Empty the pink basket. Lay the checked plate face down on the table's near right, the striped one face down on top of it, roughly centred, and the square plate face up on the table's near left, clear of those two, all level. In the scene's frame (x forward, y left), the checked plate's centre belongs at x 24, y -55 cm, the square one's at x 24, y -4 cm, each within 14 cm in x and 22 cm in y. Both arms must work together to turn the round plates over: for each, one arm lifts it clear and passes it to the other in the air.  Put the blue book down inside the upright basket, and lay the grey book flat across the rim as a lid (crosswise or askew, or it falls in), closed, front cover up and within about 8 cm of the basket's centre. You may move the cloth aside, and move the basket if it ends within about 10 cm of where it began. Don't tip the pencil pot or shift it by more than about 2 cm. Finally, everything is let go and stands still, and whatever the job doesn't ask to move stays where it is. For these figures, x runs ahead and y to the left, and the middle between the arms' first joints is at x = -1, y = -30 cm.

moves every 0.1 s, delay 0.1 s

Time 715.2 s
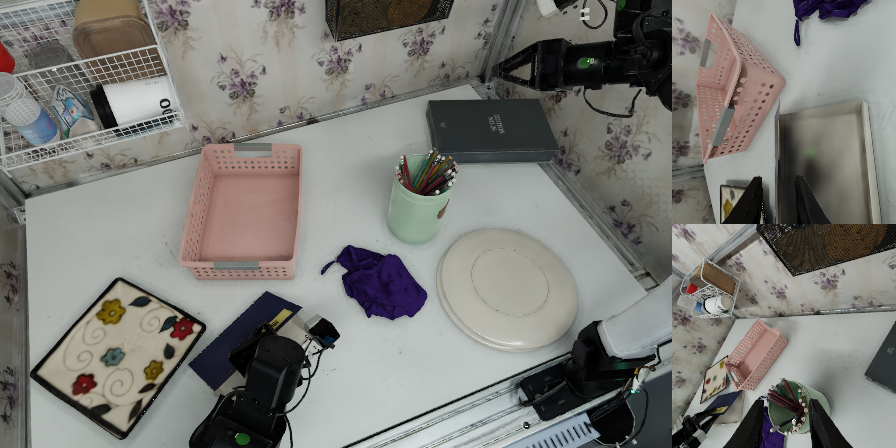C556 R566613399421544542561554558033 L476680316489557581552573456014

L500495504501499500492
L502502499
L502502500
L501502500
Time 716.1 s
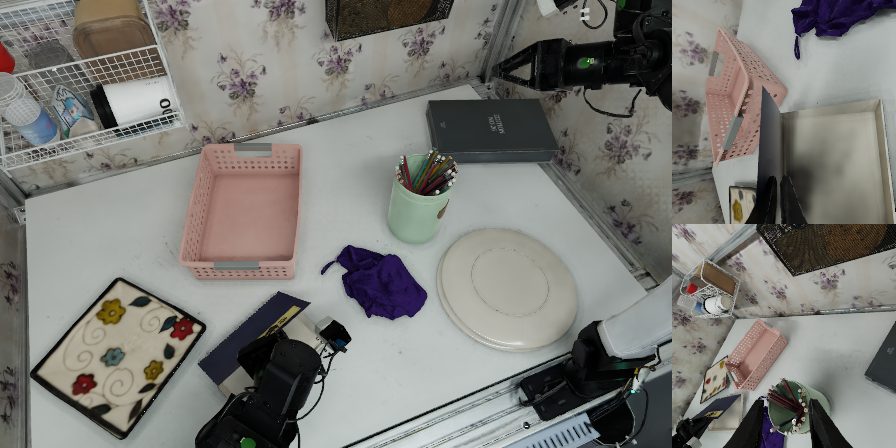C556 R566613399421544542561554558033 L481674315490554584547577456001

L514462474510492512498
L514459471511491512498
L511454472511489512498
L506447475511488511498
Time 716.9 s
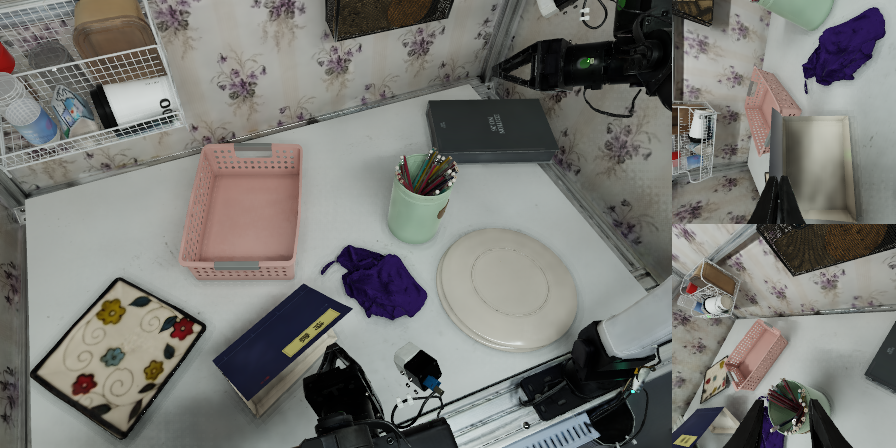C556 R566613399421544542561554558033 L504647298484544588539585465000

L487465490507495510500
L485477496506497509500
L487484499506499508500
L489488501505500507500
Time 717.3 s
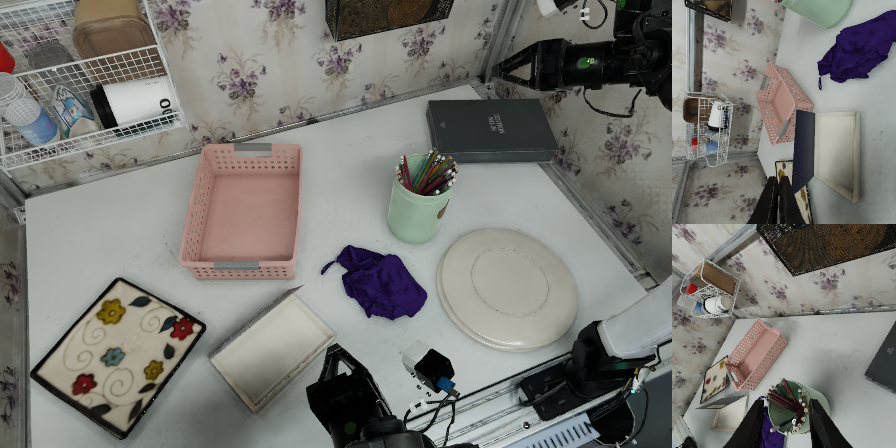C556 R566613399421544542561554558033 L503639295478541589539587469000

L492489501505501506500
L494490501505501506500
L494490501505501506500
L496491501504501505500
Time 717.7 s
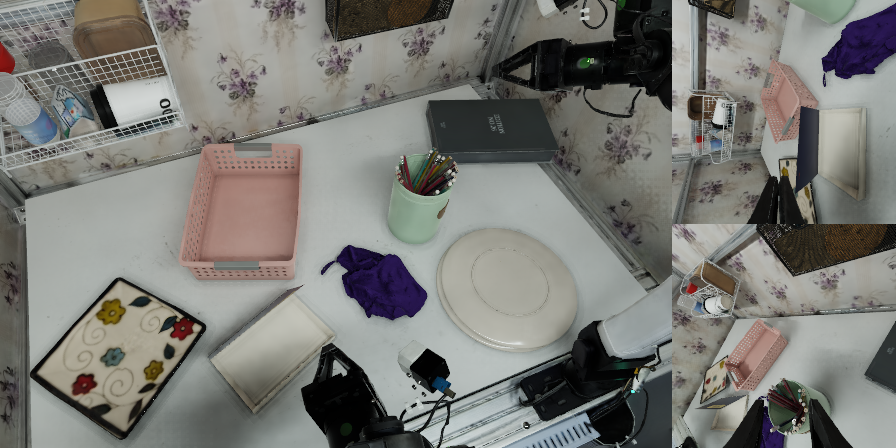C556 R566613399421544542561554558033 L502638295477539589537588471000

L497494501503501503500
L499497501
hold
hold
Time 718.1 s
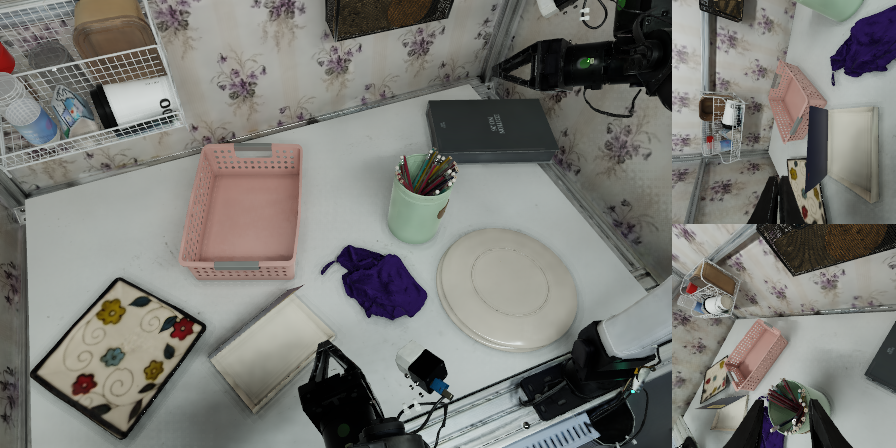C556 R566613399421544542561554558033 L501636296476535590534590474000

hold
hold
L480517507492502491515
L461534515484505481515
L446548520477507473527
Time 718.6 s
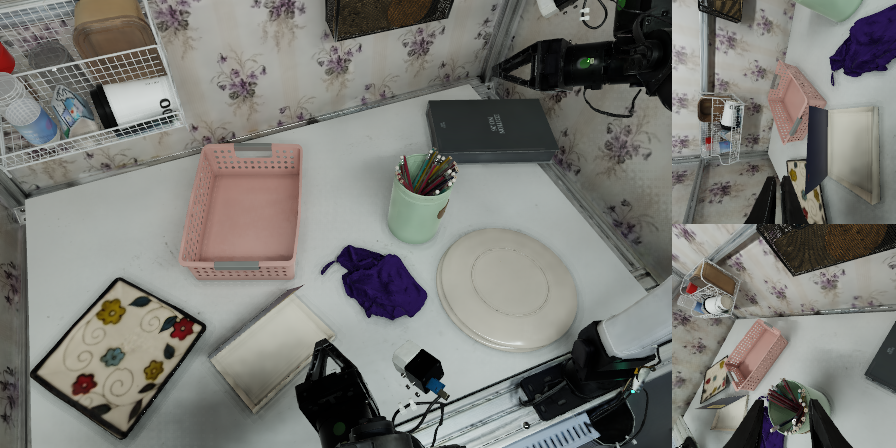C556 R566613399421544542561554558033 L496639297476538589537589472008

L458550522475513469517
L483549527477522471524
L498547533480530472516
L516538536488534475506
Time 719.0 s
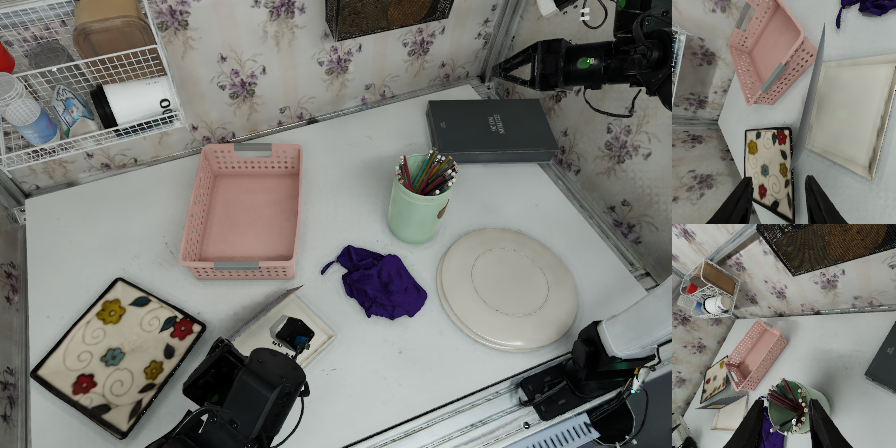C556 R566613399421544542561554558033 L468654300478564573565565462040

L522531538496532477500
L530523539503529483500
L537514539508525489500
L529507539511517493494
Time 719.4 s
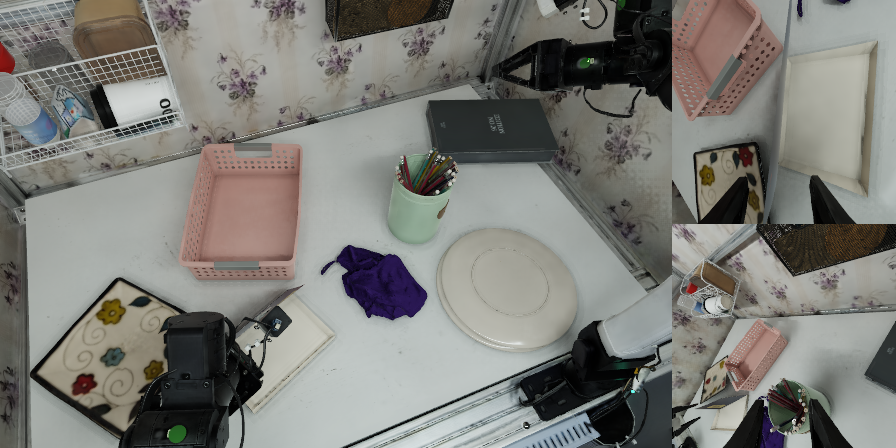C556 R566613399421544542561554558033 L466669307501578563568546443043

L522507538511511495494
L517509537510507495495
L515510537510506495500
L512503529510505495500
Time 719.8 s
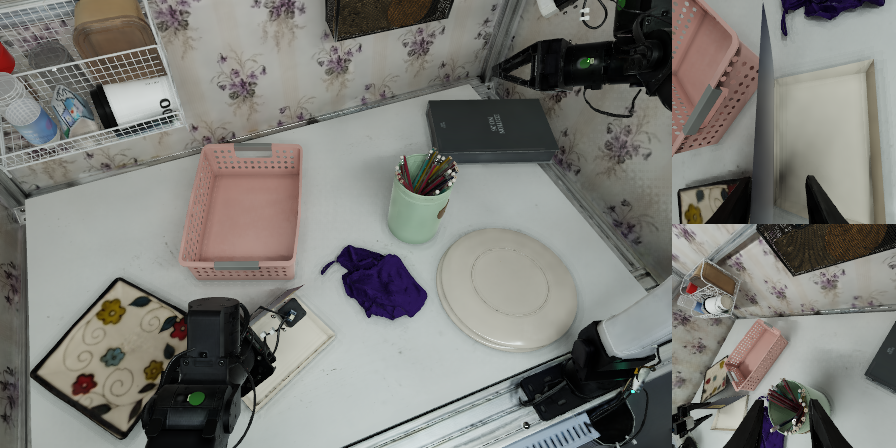C556 R566613399421544542561554558033 L471676314508577563564545438037

L511495522510504495500
L510489516510504495500
L510491512508504496500
L509494509506504496500
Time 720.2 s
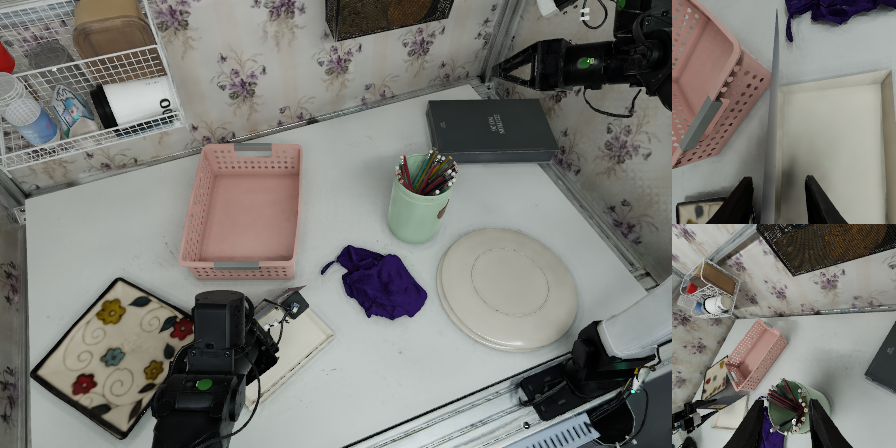C556 R566613399421544542561554558033 L471677319508575566564547439036

L509495508505504496500
L508496506504503496500
L506497504503502497500
L504499502
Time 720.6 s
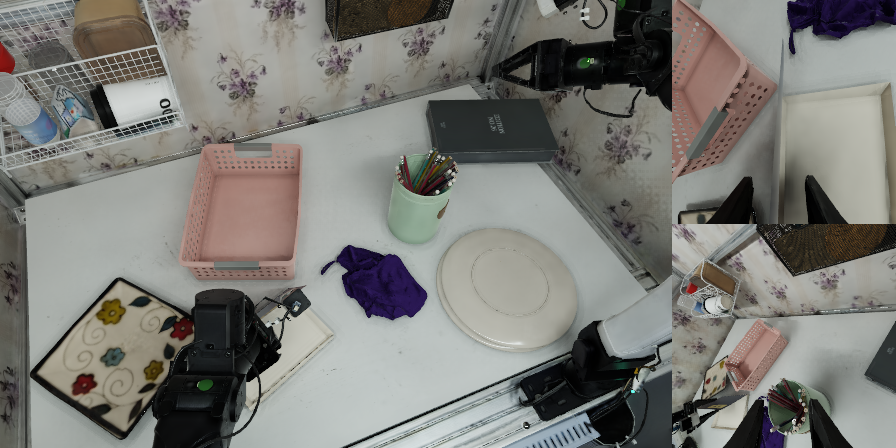C556 R566613399421544542561554558033 L473676320511572568563548439036

L502500501
hold
hold
hold
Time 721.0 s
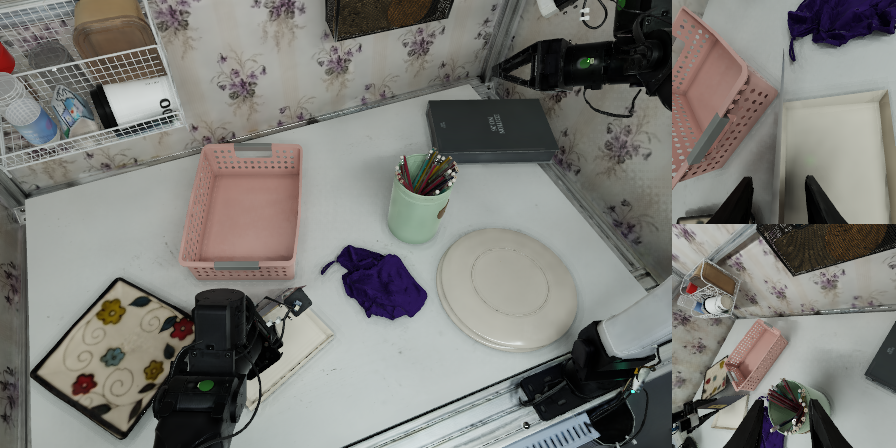C556 R566613399421544542561554558033 L474676321513571569564548439036

hold
L499501499499500500463
L499501499499500500463
L499501499500500500485
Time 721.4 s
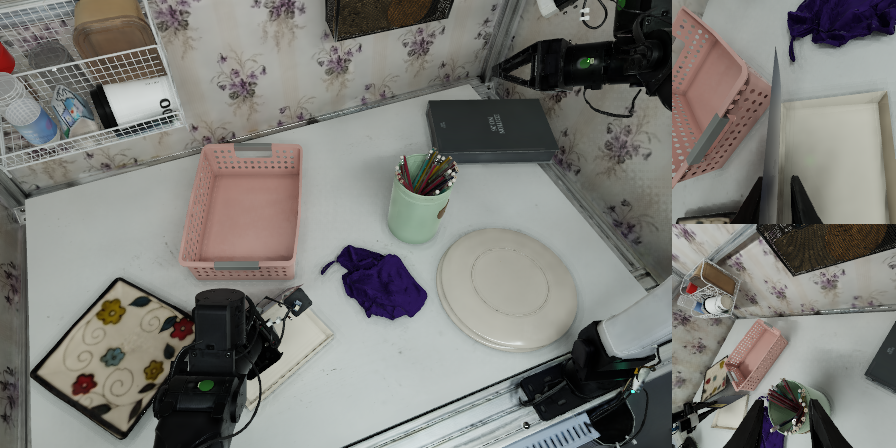C556 R566613399421544542561554558033 L474675321513570570563548440008

L500504497
L500503497
L501503497
L505494493501500502498
L508484489504500505498
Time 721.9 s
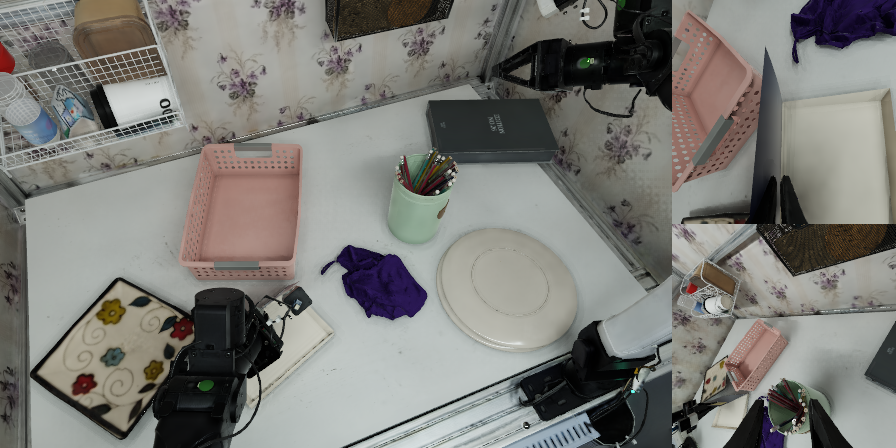C556 R566613399421544542561554558033 L474675322513570570563549440002

L510475486507499508498
L507468489510498511498
L506463489513496513498
L507459488514494514498
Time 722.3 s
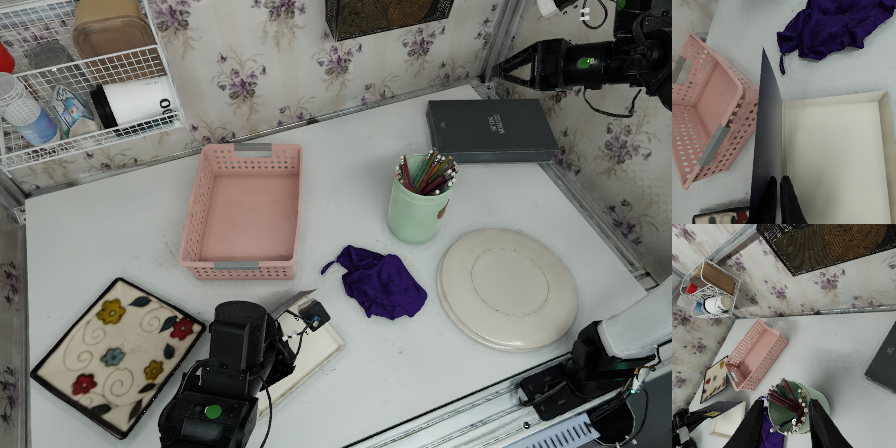C556 R566613399421544542561554558033 L480671316513568572557554438001

L509450487517493514498
L508443487518491514498
L503435489518490513498
L499430490517488511499
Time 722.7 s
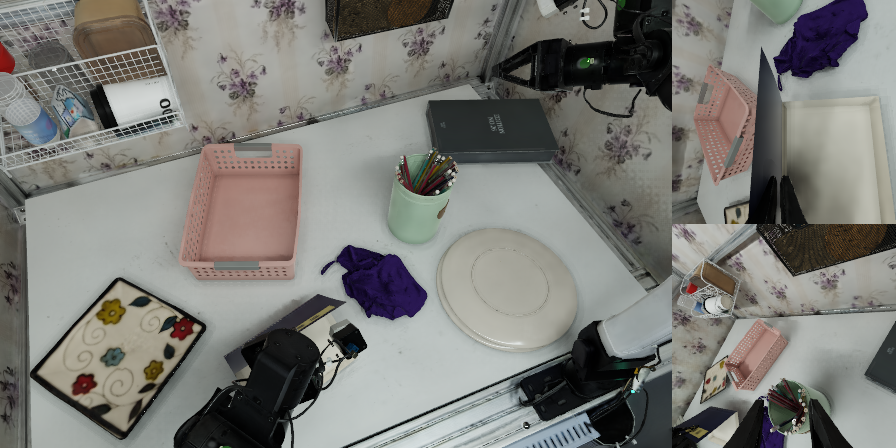C556 R566613399421544542561554558033 L490661308510562578546567441001

L494430493517487509498
L491435495515487508498
L488448497513488507498
L487457499512489505498
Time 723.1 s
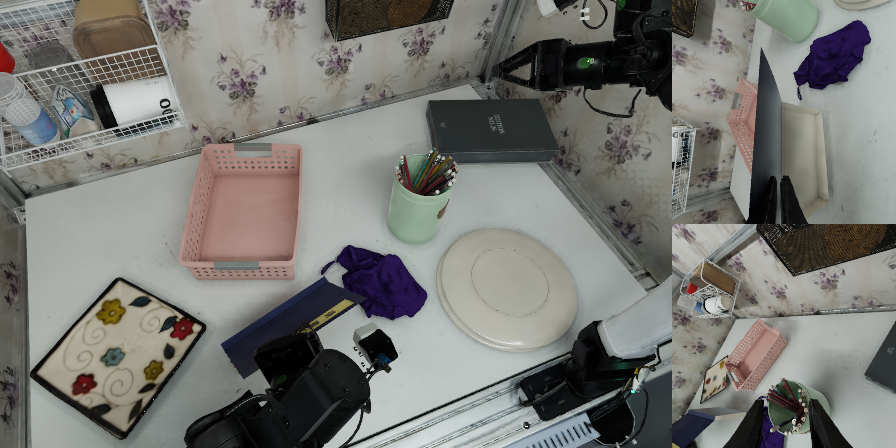C556 R566613399421544542561554558033 L494645304504555583541575448001

L487468501511490503498
L488474503509492502498
L489476505509493501498
L491476506509494500498
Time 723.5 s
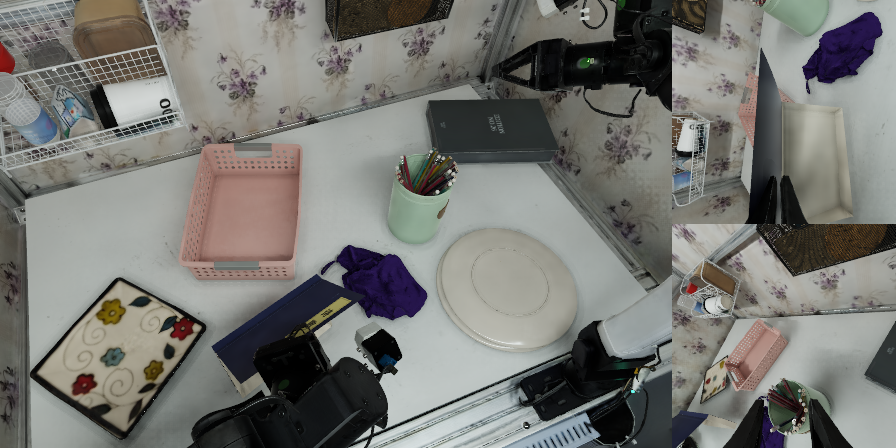C556 R566613399421544542561554558033 L493641303499554584539578451001

L493476506510494499498
L493475506510495498498
L494478506509495498498
L496485505506497499498
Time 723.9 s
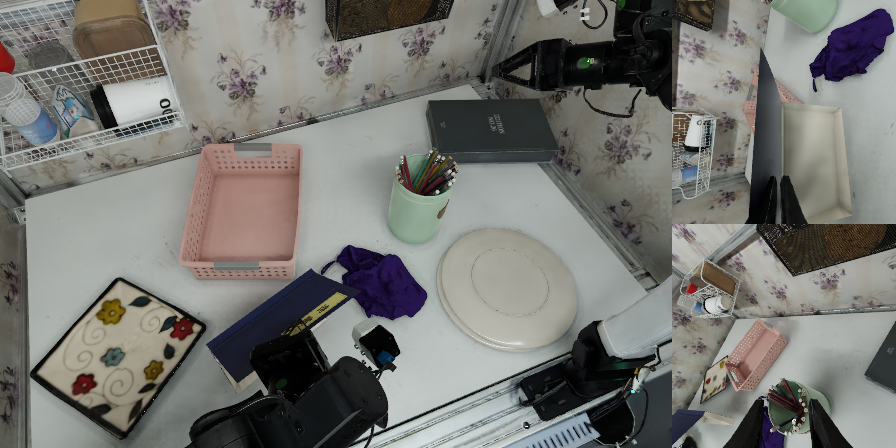C556 R566613399421544542561554558033 L492639303496551586540580455001

L498492504504498500498
L500495502
L501498501
hold
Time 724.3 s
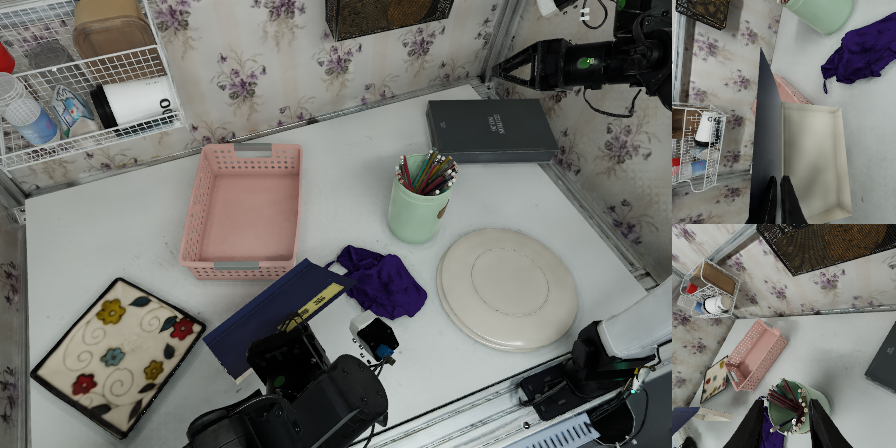C556 R566613399421544542561554558033 L491636304494547588541581459001

hold
hold
hold
hold
